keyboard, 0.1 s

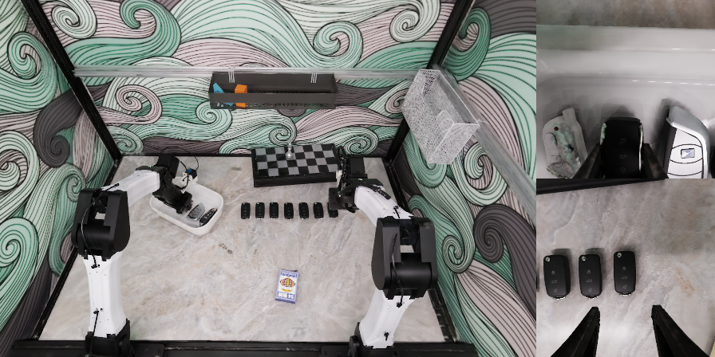R 239 787 569, 0 88 48, 100 0 0, 45. L -297 866 606, 14 96 25, 89 -1 -46, 32. Camera 887, 0 76 65, 100 0 0

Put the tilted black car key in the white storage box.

L> f1 s1 x32
